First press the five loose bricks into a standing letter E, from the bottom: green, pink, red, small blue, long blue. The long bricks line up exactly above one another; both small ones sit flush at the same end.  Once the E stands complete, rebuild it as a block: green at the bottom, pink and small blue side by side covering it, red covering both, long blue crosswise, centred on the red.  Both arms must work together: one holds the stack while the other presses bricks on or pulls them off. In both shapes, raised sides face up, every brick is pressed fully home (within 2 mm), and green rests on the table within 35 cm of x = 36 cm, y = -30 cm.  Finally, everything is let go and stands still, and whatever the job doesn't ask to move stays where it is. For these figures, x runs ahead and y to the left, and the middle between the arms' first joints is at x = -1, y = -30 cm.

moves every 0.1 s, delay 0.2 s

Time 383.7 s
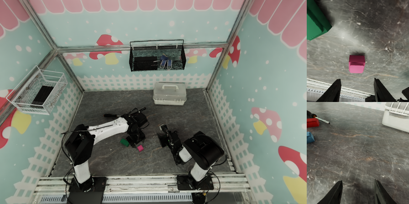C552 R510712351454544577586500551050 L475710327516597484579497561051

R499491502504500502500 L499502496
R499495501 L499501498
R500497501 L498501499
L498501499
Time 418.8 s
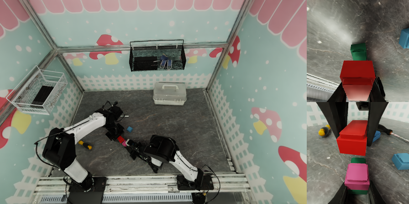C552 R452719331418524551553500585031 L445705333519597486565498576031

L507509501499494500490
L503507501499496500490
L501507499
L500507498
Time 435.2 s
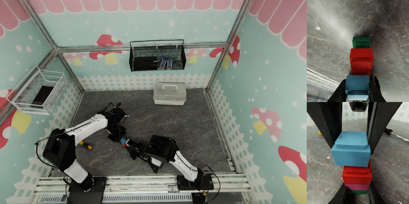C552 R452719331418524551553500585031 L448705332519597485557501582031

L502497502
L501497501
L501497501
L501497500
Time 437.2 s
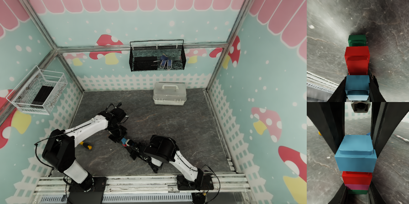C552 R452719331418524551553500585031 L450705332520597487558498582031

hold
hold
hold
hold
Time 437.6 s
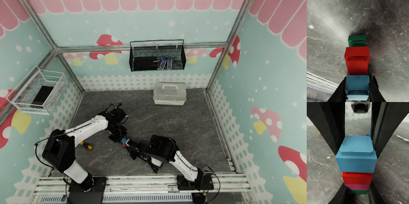C552 R452719331418524551553500585031 L450706332521597488557498582031

hold
hold
L500501500
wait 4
L500503500
L500504500
L500507500
L500508500
L500510500
L500512500
L500514499
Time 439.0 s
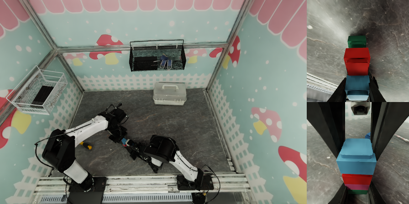C552 R452719331418524551553500585031 L450706332521597488557498582031

L500516499
L500519499
L500521499
L500519499
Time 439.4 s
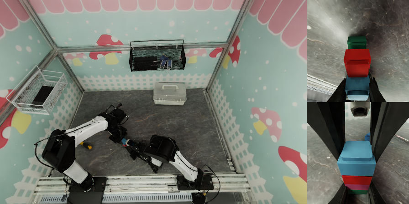C552 R452719331418524551553500585031 L450707332521597488557497582031

L500519499
L500513499
L500507499
L500503499
L500500499
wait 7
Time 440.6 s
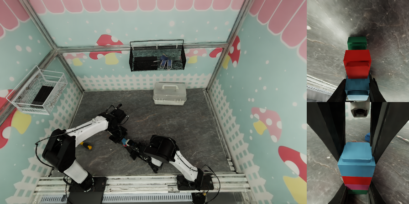C552 R452719331418524551553500585031 L450707332521597488557498582031

hold
hold
L500500500500500500518
L500500500500500500518
L500500500500500500516
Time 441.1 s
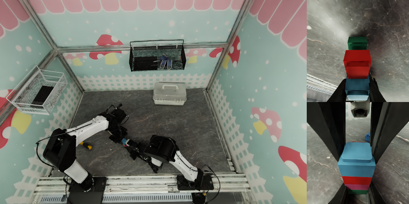C552 R452719331418524551553500585030 L450707332521597487557499582031

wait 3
L500491501
L500483501
L486475510501505500500
L472471518501511500500
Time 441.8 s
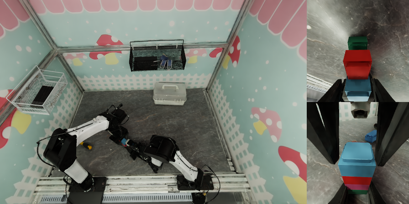C552 R452719331418524551553500585031 L450707332520597487557499582048

L455483526500518501500
L444498529499523502500
L444513530497529504500
L447518532497534504500
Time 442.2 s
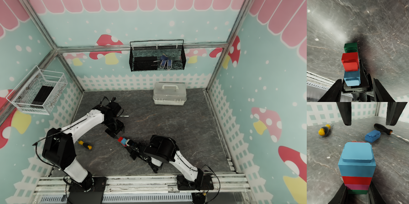C552 R452719331418524551553500585031 L443699340521597489563495577048

L458516538499537502500
L465515541500538502500
L475514535499535502500
L481512529499531502500
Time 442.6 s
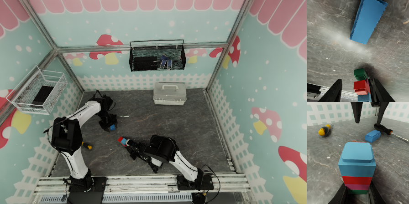C552 R452719331418524551553500585031 L428705354515597482582498557048

L486508516498523502500
L488505509498517501500
L490502502497510501500
L492501499497505501500
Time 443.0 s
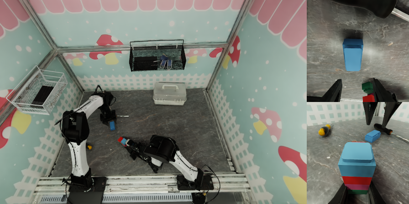C552 R452719331418524551553500585031 L424709365509598481595498532048

L493501497497502502500
L494501496498501502500
L494501497
L495501498
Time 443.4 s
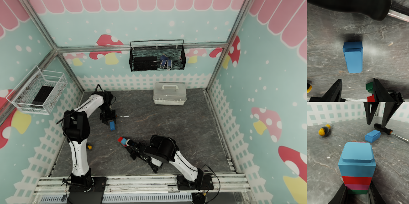C552 R452719331418524551553500585031 L423709365507598479597498525048

L495501498
L496501498
L498502499
hold
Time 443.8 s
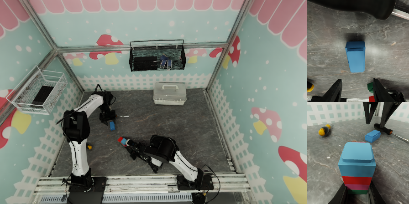C552 R452719331418524551553500585031 L422709365506598479597499525048

hold
hold
hold
hold
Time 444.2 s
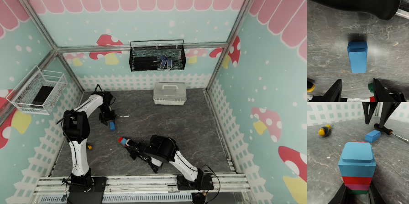C552 R452719331418524551553500585031 L421710365506597478597500525048

L501509500499498499500
L502518499
L502528499499497499500
L502534500
L502529504502497499500
L502521507503498499500
L502511508504498499500
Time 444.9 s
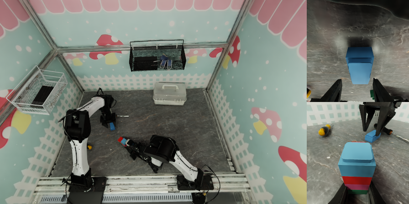C552 R452719331418524551553500585031 L421717363505597475597502526048

L502506506504498499500
L502504504502498499500
L502502502
L502501503
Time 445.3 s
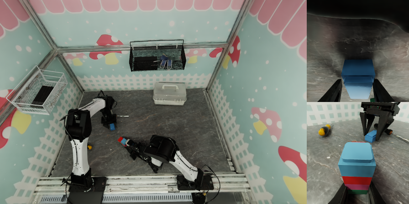C552 R452719331418524551553500585031 L421721364505597476597501526048

L502501503
L502501502
L501501501
L501500500
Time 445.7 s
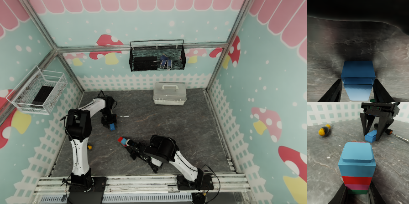C552 R452719331418524551553500585031 L421721365506597477596501527048

hold
hold
hold
L500500500500500500460
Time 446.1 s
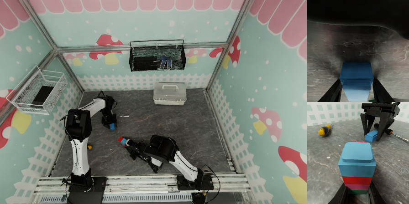C552 R452719331418524551553500585031 L422721365506597478596500527048

L500499500500500500460
L499499500500500500471
L499499500500500500470
L499500500500500501470
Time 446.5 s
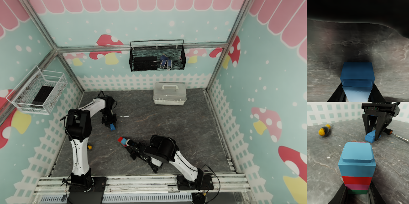C552 R452719331418524551553500585031 L422721365507597477596499528031

L499491500
L500483500
L506465493500496500490
L511447487501492500490
L522442473501483500490
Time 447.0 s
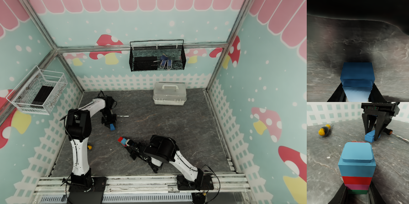C552 R452719331418524551553500585031 L422721364507597476596500528031

L533442462502475499490
L541453450501470498490
L543465445498466498490
L542474449499464498490
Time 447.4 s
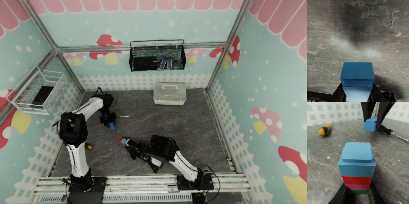C552 R452719331418524551553500585031 L429705354510597480589500546031

L542478455500463498490
L540485464502468498490
L536490472502472498490
L527498484502480498490
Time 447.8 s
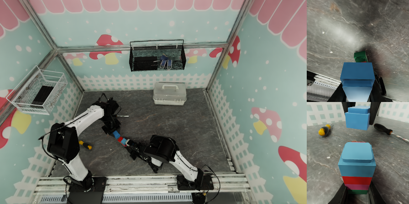C552 R452719331418524551553500585031 L439700339515597481573502568031

L520503492502487498490
L512502500503492498490
L509498502503496497490
L506495503503498497490
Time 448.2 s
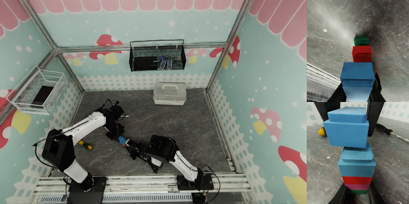C552 R452719331418524551553500585031 L446701332518597484560502580031

L505494501503500498490
L505494500502500498490
L504494500
L504494500
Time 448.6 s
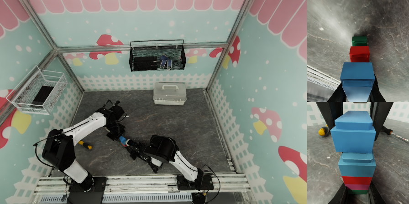C552 R452719331418524551553500585031 L447701333519597485557501582031

L503495500
L502497500
hold
hold
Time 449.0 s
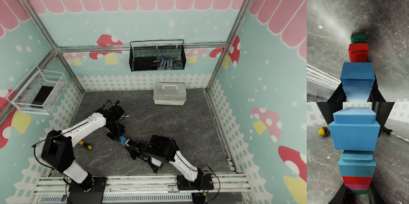C552 R452719331418524551553500585031 L448700332520597487557499582031

hold
L502501500501499500490
L503502500501498500490
L503504499
L502505497
L501504498
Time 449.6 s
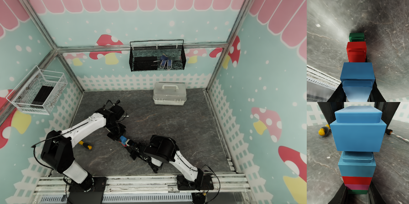C552 R452719331418524551553500585031 L449700333521597488557498582031

L500503498
L499502499
L499502499
L498502499
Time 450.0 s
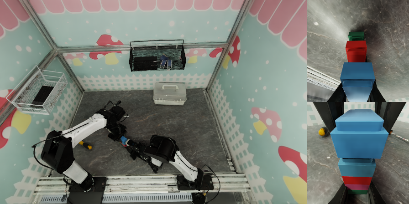C552 R452719331418524551553500585031 L450701332521597488556498583031

L498502499
L498501499
hold
hold
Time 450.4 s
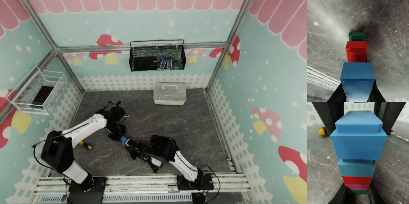C552 R452719331418524551553500585031 L450701332521597488556498583031

hold
L497500501
L495499502
L496499501
L498499500
L499500499
L500501499
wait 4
L497500501
L496499502
L497499501
L498499500
L500500499
L501501499
hold
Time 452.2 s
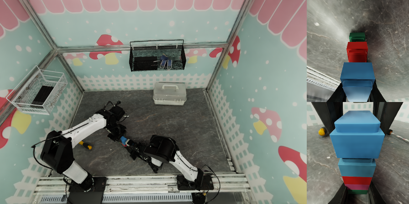C552 R452719331418524551553500585031 L449701332521597488556498583031

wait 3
L500502500
L501504500
L501506500
L501508500
L501510500
L500512500
L501513500
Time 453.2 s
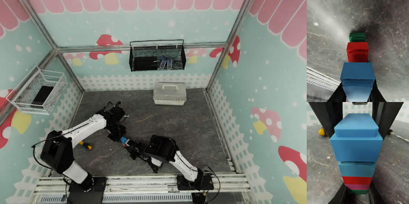C552 R452719331418524551553500585031 L450702332521597488556498583031

L501513500
L500516499
L500519499
L500519499
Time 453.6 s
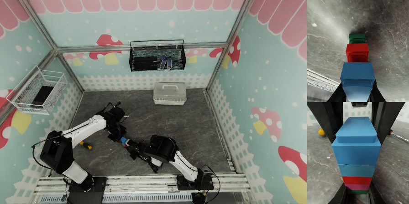C552 R452719331418524551553500585031 L449703332522597489556497583031

L500519499497500502490
L500513499497500502490
L500507499497500502490
L500503499497500502490
L500500499497500502490
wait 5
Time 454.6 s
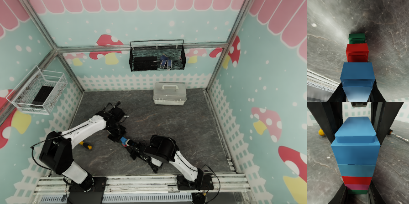C552 R452719331418524551553500585030 L449703332522597489556497583031

hold
hold
hold
hold
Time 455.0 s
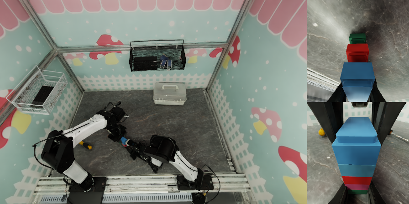C552 R452719331418524551553500585030 L449703332521597487556499583031

R500500501500500501518 L500500500500500500518
R500500501500500500518 L500500500500500500518
R500500500500500500517 L500500500500500500516
hold
hold
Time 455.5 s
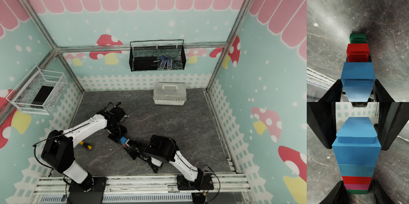C552 R452719331418524551553500585047 L449703332521597487556499583047

hold
L500495501
L500489501
R500495500500501501500 L500481501
R499489500 L499475499
R499480500501502502500 L498477498
R498470499502503503500 L497482496
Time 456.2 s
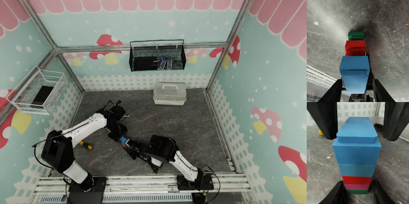C552 R452719331418525551553500585047 L450699333521597488556498583047

R498468499502503504500 L497489495
R499473499502503503500 L497493495
R501486500 L498494497
R503494500 L499494499
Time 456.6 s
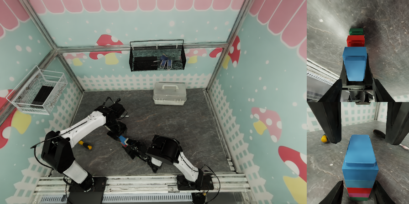C552 R451711330418521553554500584047 L450695332520597486556500583047

R503495499 L499494499
R502494499 L499494500
R502493499 L500494500
R501492499 L500495500
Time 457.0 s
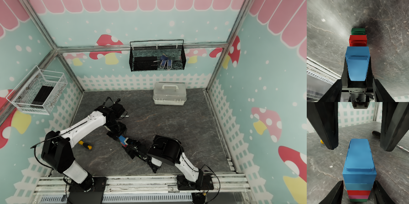C552 R451711330418522553555499584047 L450695332520597486556501583047

R501492500 L500497500
R500494500
R500497500
hold
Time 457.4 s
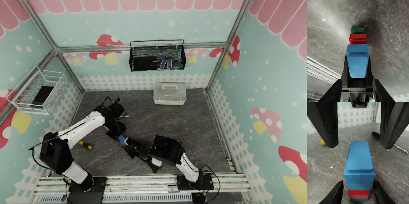C552 R451710330419521554555499583047 L450694332521597487556499583047

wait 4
L500507501500501500500
L500513501
L500521501
L500528500
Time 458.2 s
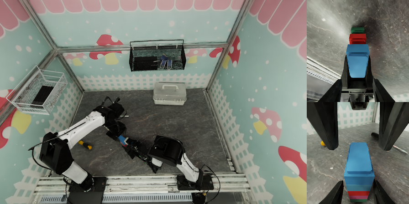C552 R451709330419521554556500583047 L450694332521597487556499583047

L500526501
L501522502
L501516503
L501514502
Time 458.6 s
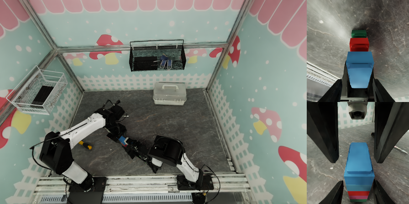C552 R451709330419521554556500583047 L449699331521597488556499583047

L500512501
L499512500
L499512499
L499512498
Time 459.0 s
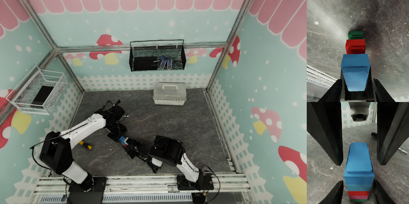C552 R451709330419521554556500583047 L450699332522597489556497583047

L499510498
L499506499
hold
hold
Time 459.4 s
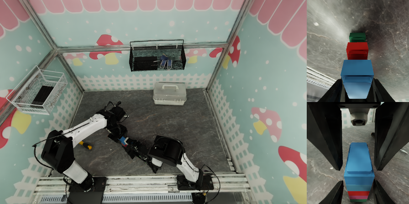C552 R451709330419521554556500583047 L450702332520597487556499583047

hold
hold
R500500500500500500460 L500500500500501500460
R500500500500500500460 L500500500500501500460
